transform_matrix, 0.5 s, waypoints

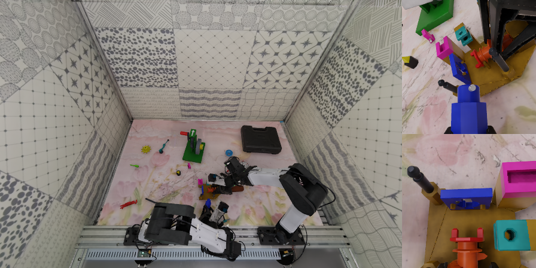R 208 -10 32, -10 69 -72, 99 5 -9, 29. L 100 32 71, 87 9 -48, -20 -83 -52, 25. Camera -116 76 888, 64 -1 -77, 0 -100 2
right matrix: 0.028 0.995 -0.100 0.208 0.721 0.049 0.691 -0.010 0.692 -0.092 -0.716 0.032; gripper: 0.029
left matrix: 0.444 -0.200 0.874 0.100 -0.551 -0.830 0.090 0.032 0.707 -0.521 -0.478 0.071; gripper: 0.025

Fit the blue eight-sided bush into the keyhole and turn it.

right matrix: 0.027 0.995 -0.097 0.209 0.722 0.048 0.690 -0.010 0.692 -0.089 -0.717 0.039; gripper: 0.000
left matrix: 0.444 -0.206 0.872 0.100 -0.552 -0.829 0.085 0.032 0.705 -0.520 -0.482 0.071; gripper: 0.001
